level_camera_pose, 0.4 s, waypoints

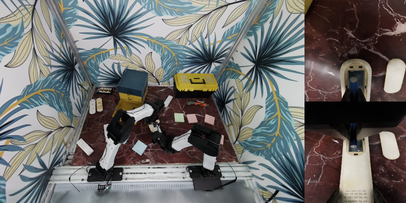R 64 888 385, -31 59 74, 92 -1 39, 44. L 28 863 460, -5 98 19, 92 -3 40, 10. Camera 901, 4 80 60, 100 -5 0
R516722346469559574592499539044 L507716365495598519592497540010

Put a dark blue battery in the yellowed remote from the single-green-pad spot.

R516722346469559575592500539000 L507717364494598518592498540003
